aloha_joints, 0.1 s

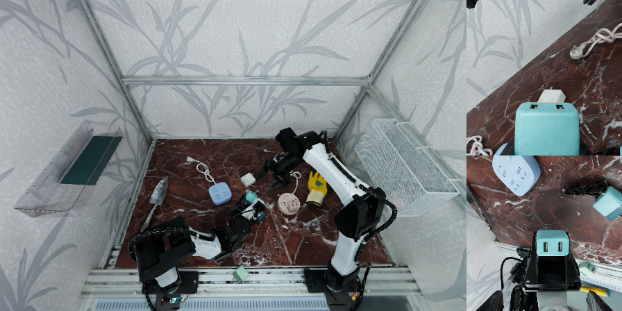R joints 25 111 111 -85 -38 46, 301 -51 219, -18 59 -79, -38 -78 -49, 65. L joints -64 95 28 55 -45 22, 271 9 130, 93 -32 -18, -36 -78 -51, 40. Camera -80 77 864, 63 -1 -78, -1 -100 1
[-1.112, 1.663, 0.494, 0.958, -0.778, 0.389, 0.43, 0.435, 1.936, 1.941, -1.476, -0.669, 0.799, 0.70]

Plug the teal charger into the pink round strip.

[-1.114, 1.634, 0.479, 1.079, -0.750, 0.437, 0.28, 0.464, 1.963, 1.959, -1.495, -0.675, 0.793, 0.71]
